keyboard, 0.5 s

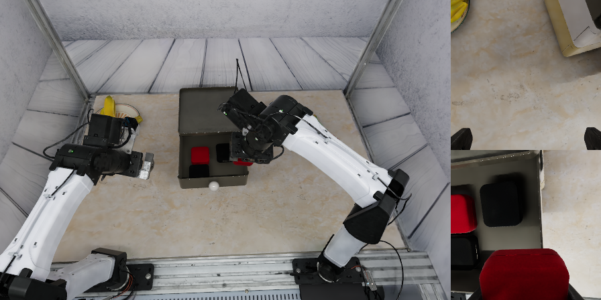R 59 616 407, -17 94 28, 99 17 3, 56. L -247 661 415, 11 85 52, 98 0 -21, 95. Camera 867, 1 82 57, 100 -2 0

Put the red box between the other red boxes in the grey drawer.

R> a25 f3 s1 i1 q2 j1 x13
